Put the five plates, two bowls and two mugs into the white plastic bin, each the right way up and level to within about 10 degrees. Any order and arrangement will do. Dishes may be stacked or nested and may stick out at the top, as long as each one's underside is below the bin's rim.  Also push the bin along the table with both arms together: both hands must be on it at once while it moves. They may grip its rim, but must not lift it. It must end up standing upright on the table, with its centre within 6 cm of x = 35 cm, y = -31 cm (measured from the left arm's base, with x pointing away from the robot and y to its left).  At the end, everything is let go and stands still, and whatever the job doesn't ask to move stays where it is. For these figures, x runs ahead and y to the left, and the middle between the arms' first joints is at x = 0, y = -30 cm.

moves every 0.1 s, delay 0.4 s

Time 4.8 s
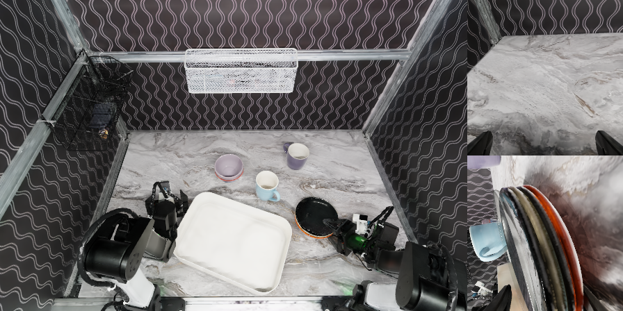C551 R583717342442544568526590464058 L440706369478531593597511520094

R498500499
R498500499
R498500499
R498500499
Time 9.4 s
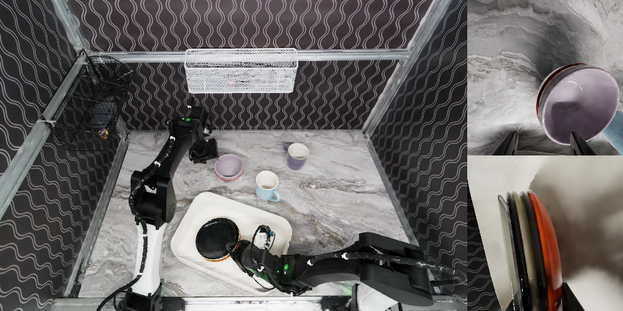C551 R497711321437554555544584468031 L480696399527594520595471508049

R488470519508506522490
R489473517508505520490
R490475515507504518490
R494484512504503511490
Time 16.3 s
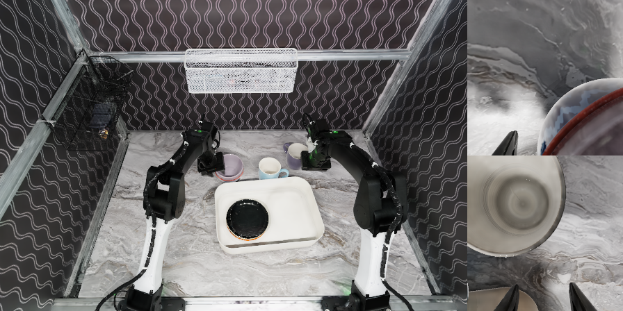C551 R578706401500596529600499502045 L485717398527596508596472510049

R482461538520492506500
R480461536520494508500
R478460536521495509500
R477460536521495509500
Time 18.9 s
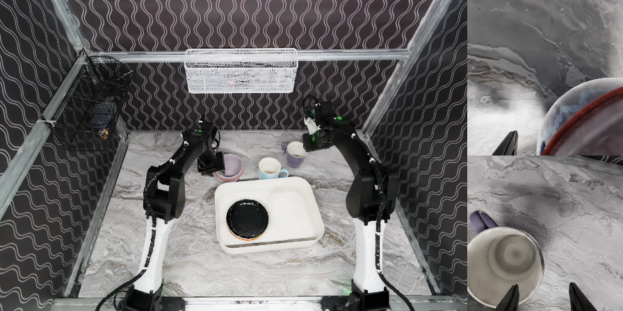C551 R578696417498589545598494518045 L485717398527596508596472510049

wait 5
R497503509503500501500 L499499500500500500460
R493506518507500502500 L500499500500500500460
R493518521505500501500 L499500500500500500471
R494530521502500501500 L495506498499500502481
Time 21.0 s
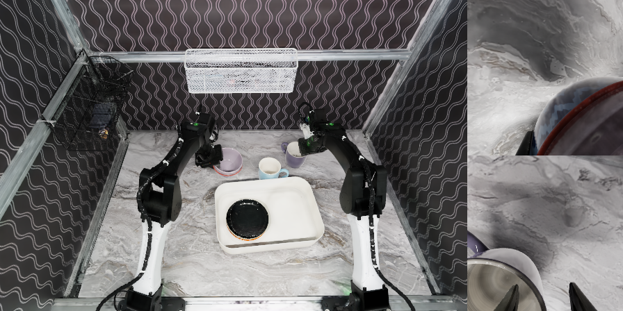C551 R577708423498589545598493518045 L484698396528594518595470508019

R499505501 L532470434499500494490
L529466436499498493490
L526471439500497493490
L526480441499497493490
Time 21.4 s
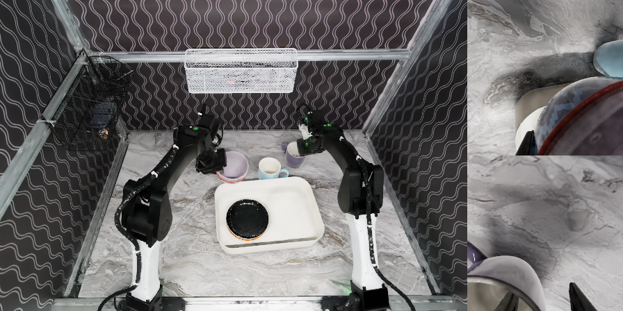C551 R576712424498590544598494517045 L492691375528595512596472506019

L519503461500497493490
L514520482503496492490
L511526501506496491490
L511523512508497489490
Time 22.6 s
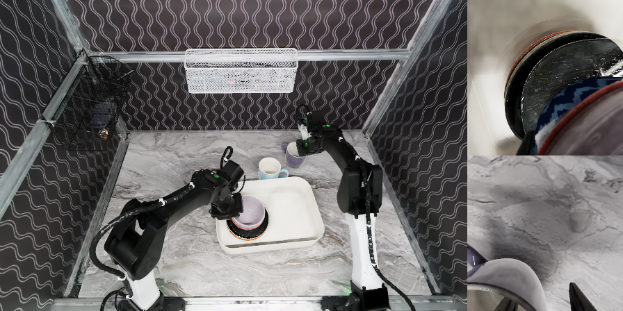C551 R576712425498589545598494517045 L503707346530595505595470508019

hold
hold
hold
L498500499
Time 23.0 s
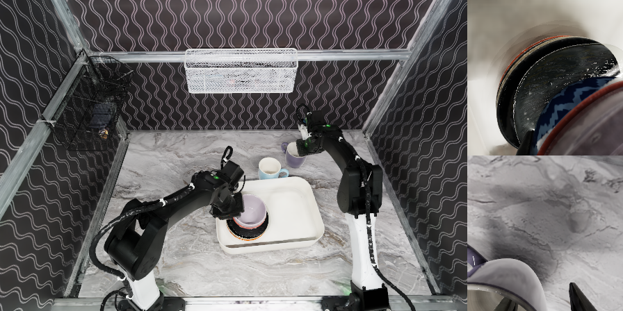C551 R576712425498589545598494517045 L504707347531595506595468507019

L497500499
L497500499
L497500499
L497500499
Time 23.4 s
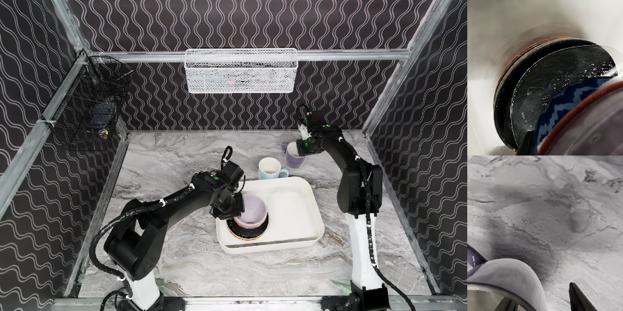C551 R576712425498589545598494517045 L504707347533594507594467507019

L497500499
R500500500500500500460 L497500499500500501514
R500500500500499500460 L497500499500500501513
R500500499499500500476 L498500499500500501512
R501501499499500500485 L501498500
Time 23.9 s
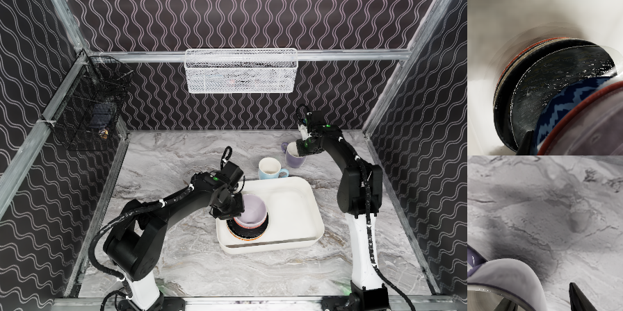C551 R576712425498589545598494517045 L504707347533594507594467507019

R501501499499500499485 L501498499
R501501499499500499485 L501498500
L499488499
R502501499 L497478498
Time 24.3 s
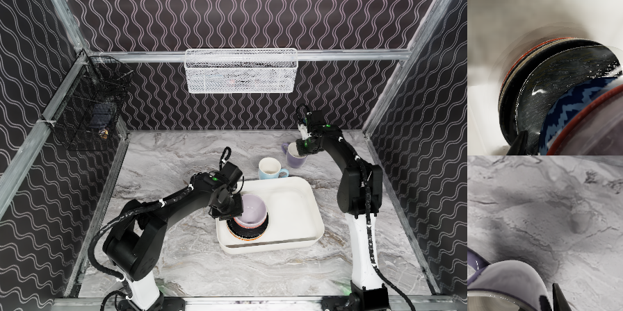C551 R576712425497589545598494517015 L503708347532595507594468508031

R502492499501500500490 L493462498
R501483500 L492448500
R500465500506500500490 L491439502501501498500
R500447501510500500490 L489438501500502499500
R500426501516499502490 L480454505495503509500
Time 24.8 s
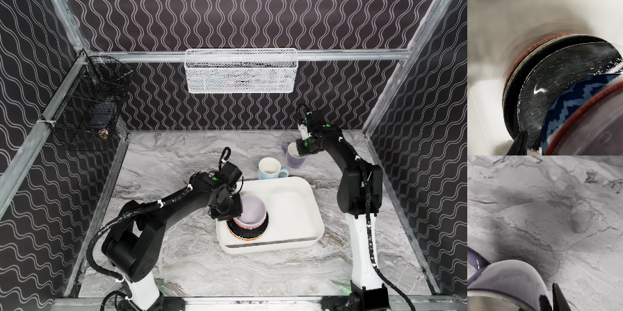C551 R576712425497589545598494517015 L501705345530595505595470509031

R500405499521499502490 L471469509490503517500
R498397480520496503490 L468490512486504523500
R496397464519493503490 L467508510483504525500
R495411446514490502490 L472513503484504522500
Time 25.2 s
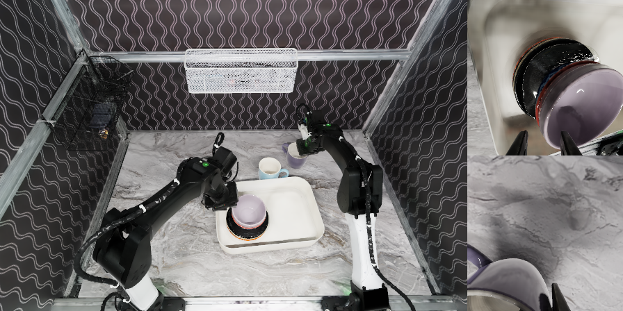C551 R576711423499590543598493517014 L497687348529595508595470510031

R493427439510488502490 L478507500488504516500
R487443436507487502490 L486501498493503510500
R482455432504487502490 L493499498496502505500
R475464428502486503490 L498501499498502502500
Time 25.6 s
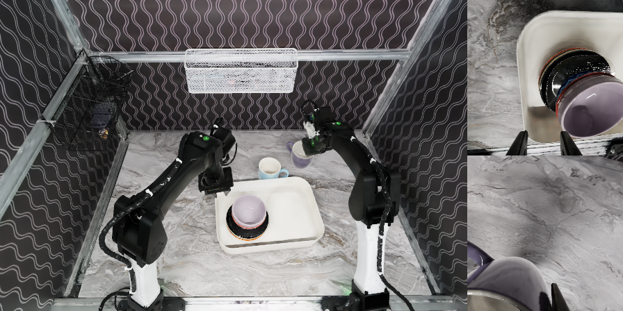C551 R578693410499588547597490520013 L489684354508600496599492512031

R471467427502486503490 L501502501
R469471427501487503490 L502503503
R468475427501487503490 L503503503
R470485430500489503490 L503502503
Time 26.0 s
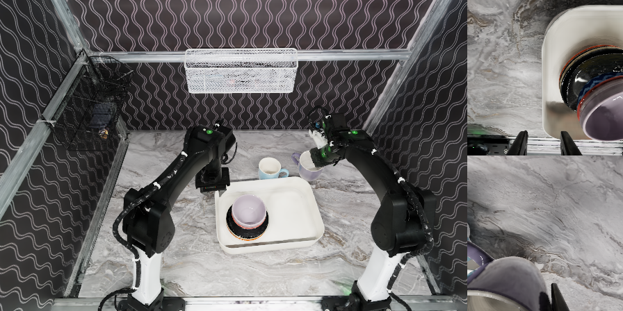C551 R577685387497590543594489531013 L485684353500600491599501510031

R474494432499491503490 L503502503
R482512451500495503490 L502501501
R489527470501498504490
R494537490504501504490
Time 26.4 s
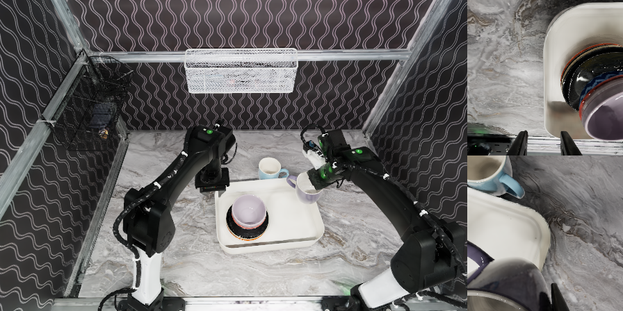C551 R567682362491592537588490546013 L485684354500600490600501509031

R493538504507502505490
R491528513511502507490
R489521518512501508490
R488514519512501508490
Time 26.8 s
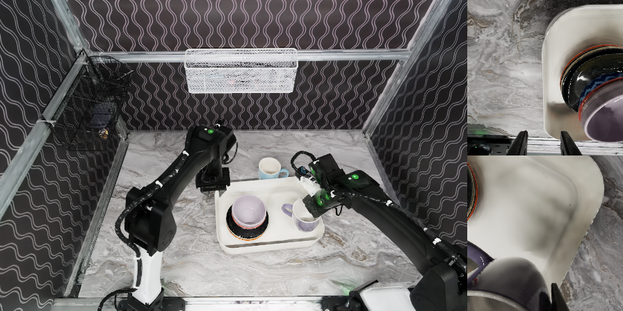C551 R565694345492596527585492552013 L485685354500600490600501509031

R488511517510501508490
R489507515509501507490
R490504514508501507490
R490499513508501506490
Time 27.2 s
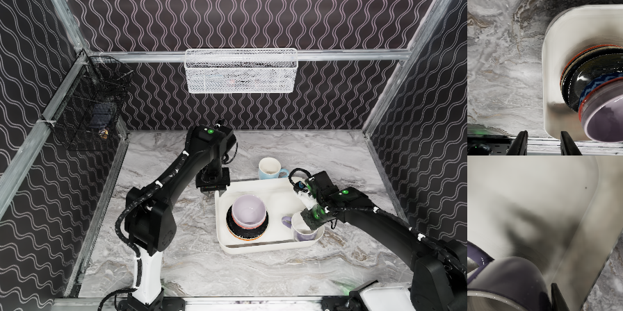C551 R565707345493595529585491552013 L485685354500600490600501509031

R492498509506501505490
R494498506504501505490
R495498505503501504490
R495498504503501504490
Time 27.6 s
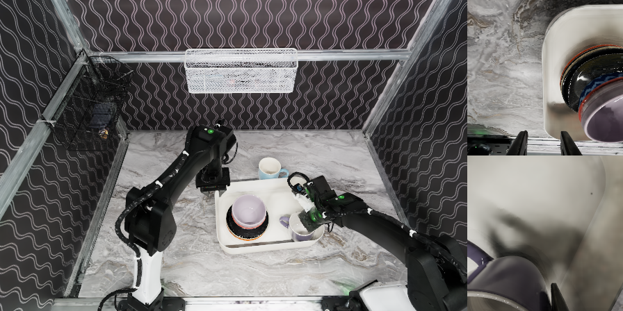C551 R564711347491594533585490551013 L485685354500600490600501509031

R494498504503500504490
R495498503503500504490
R497498502502500503490
R498498501
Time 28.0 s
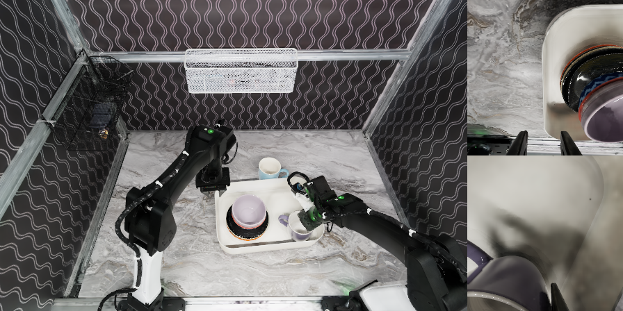C551 R564711347490593534586491551013 L485685354500600490600501509031

R499498500
R499498500
R500498500
R500498500
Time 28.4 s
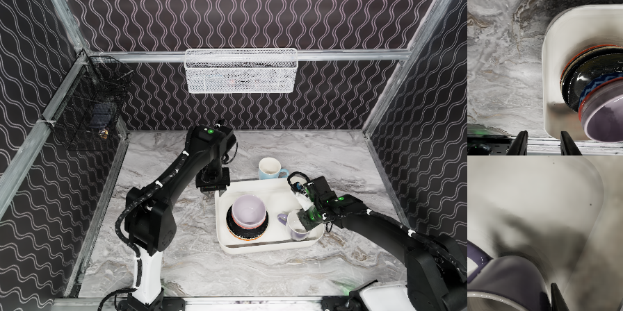C551 R563711348488593536586492550013 L485685354500600490600501509031

R500498500
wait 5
R500498500500500500530
R500498500500500500530
R500499500500500500523
hold
hold
hold
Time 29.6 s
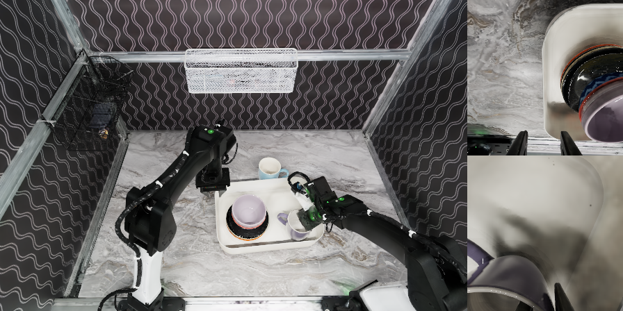C551 R563710348487592537586492550041 L485685354500599490600501509031

R501491497
R502481494
R504463490
R505449487
R498446495499503500500
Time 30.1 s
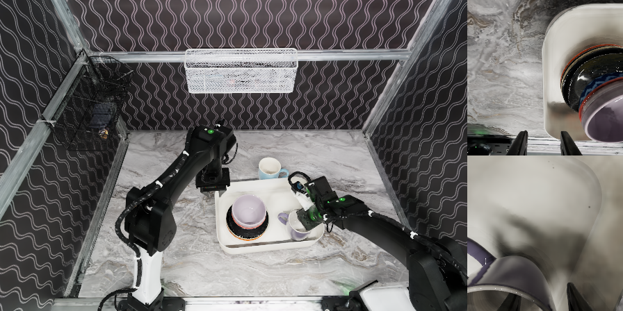C551 R563710348487592537586492550041 L485685354500599490600501509031

R491452502497505500500
R477471521494509501500
R469488537492513501500
R464500548492517501500
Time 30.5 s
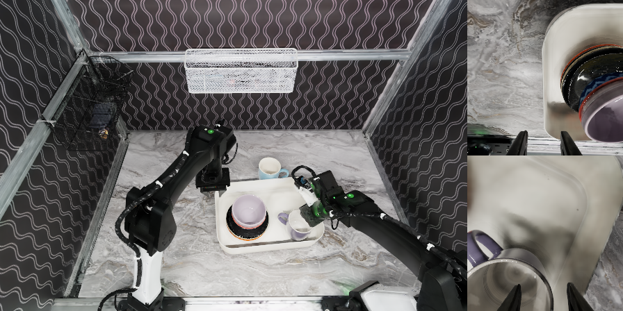C551 R563695348485590541587492549041 L485685354500599490600501509031

R462500553494518502500
R462497555497519503500
R462496557498519503500
R465505552497519503500
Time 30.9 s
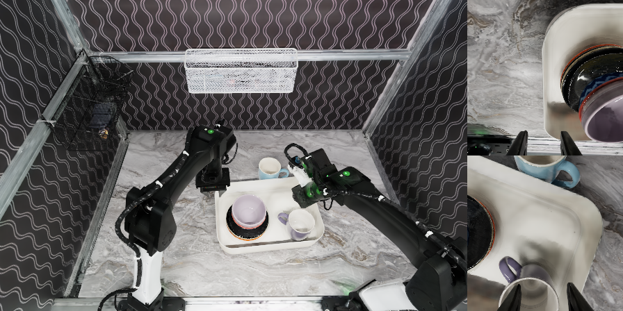C551 R552686360485591538591497542041 L485685354500599490600501509031

R468515547496517502500
R475522536496515500500
R480522529496513499500
R488518518497510499500
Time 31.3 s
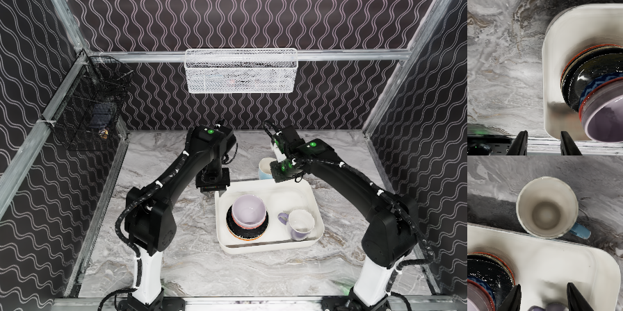C551 R536684380486591539596504526041 L485685354500599490600501509031

R493513513498507498500
R499509505498505497500
R500507503499503497500
R502507499499502497500
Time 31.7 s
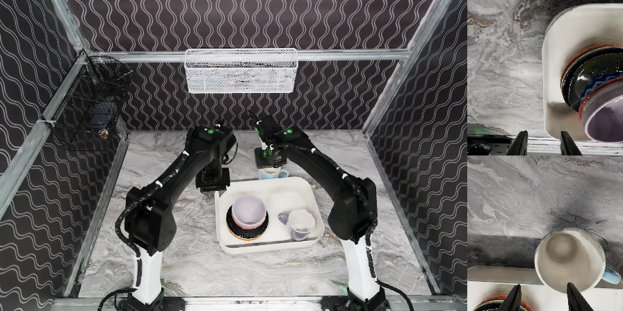C551 R527690393488592538599508514041 L485685354500599490600501509031

R502508499499501496500
R502508499499501496500
R502508499499500496500
R501507499499500497500
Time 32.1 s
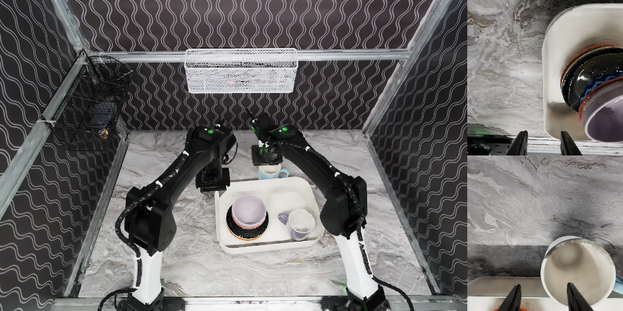C551 R527690394488592538599509510041 L485685354500599490600501509031

R501505500
R501503500
hold
hold
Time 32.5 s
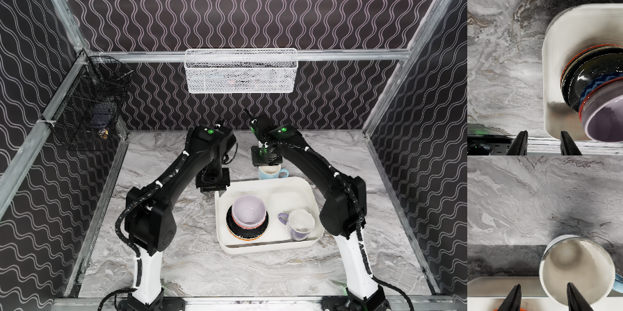C551 R527691394490592538599507510041 L485685354500599490600501509031

hold
hold
hold
hold
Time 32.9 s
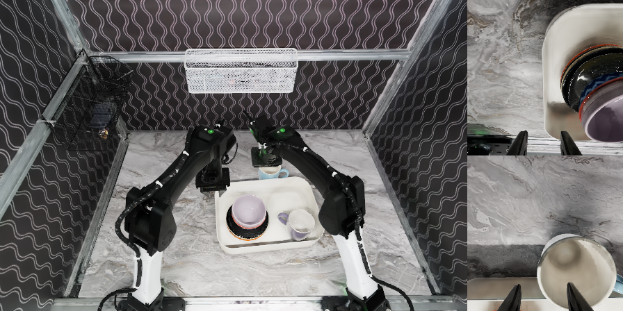C551 R527692394492592537599505509041 L485685354500600490600501509031

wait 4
R498507503
R496515505499500501500
R495526506498500501500
R495536507496500500500
R496540506494500500500
R497540505494500500500
R498531504495500501500
R498521504497500502500
R499512503
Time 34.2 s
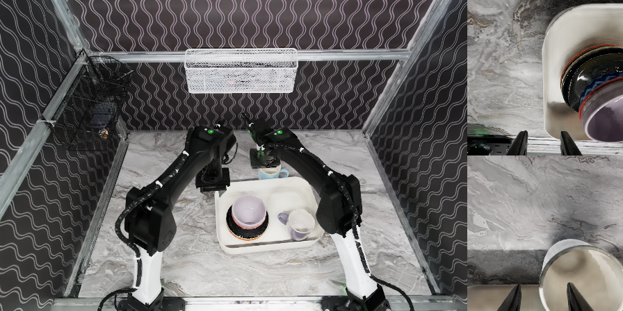C551 R526700395492593535599505509041 L485685354500600490600501509031

R499508502
R500507501
R501508501
R501508500
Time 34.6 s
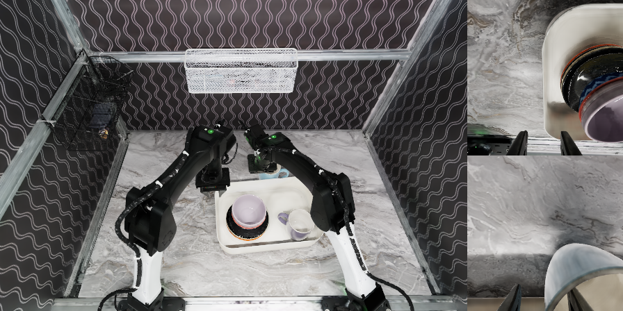C551 R525707396493594532599504510041 L485685354500600490600501509031

R501508500
R502508500
R502507499
R502505499
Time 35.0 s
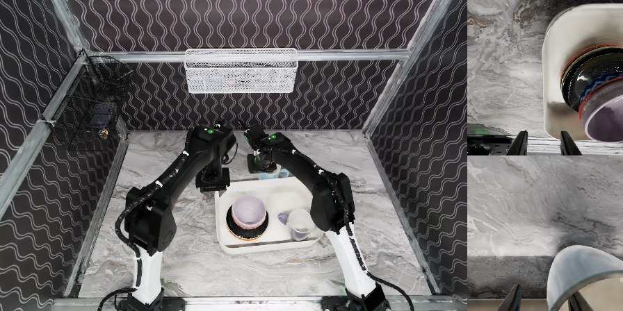C551 R524707396492594532599505510041 L485685354500600490600501509031

R501503499
hold
hold
hold
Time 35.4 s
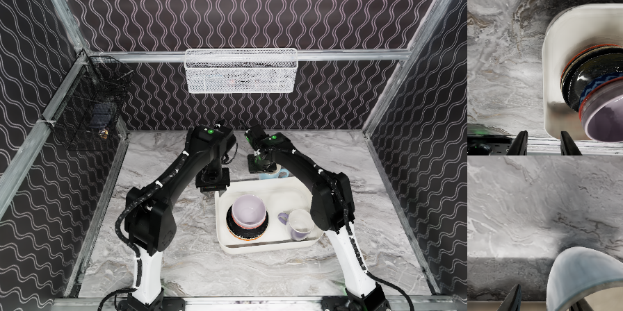C551 R525708396491595531599506509041 L485685354500600490600501509031

hold
R500499499500499499460
R500499499500499499460
R500499499499500499481
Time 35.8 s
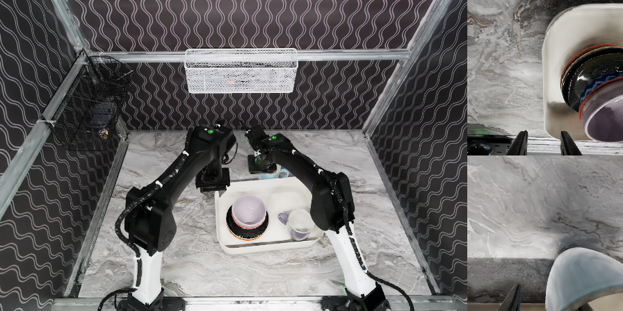C551 R525709396491595531599506509041 L485685354500600490600501509031

R501501498499500500489
R500501497499500500489
R500501498499500500489
R500501498
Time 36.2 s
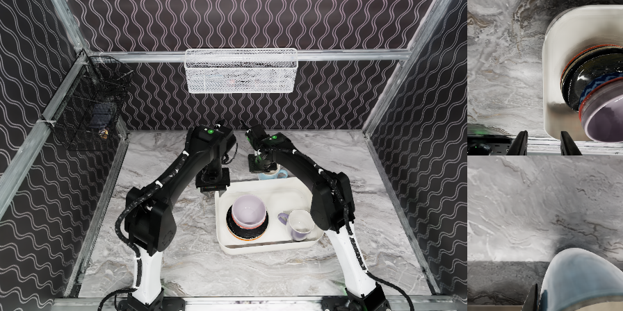C551 R525708397492594532599506509012 L485685354500600490600501509031

R501501498
R500491500501500501490
R499482503503500502490
R499461506508500505490
R498441508513500507490
R497419509518500510490
R496398512524500513490
R499386508526498513490
R502384503526496512490
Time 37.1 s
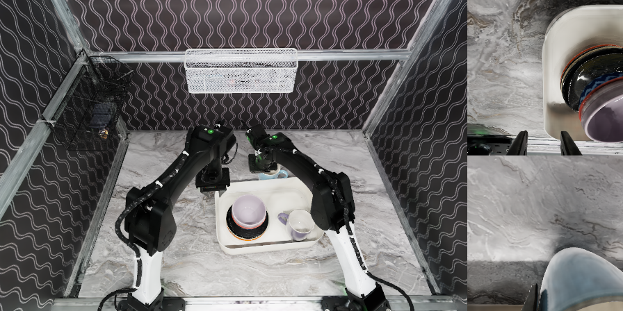C551 R526708397491594532599506509011 L485685354500600490600501509031

R507409486517492506490
R512435471509488500490
R517458459501485495490
R519470453497483493490
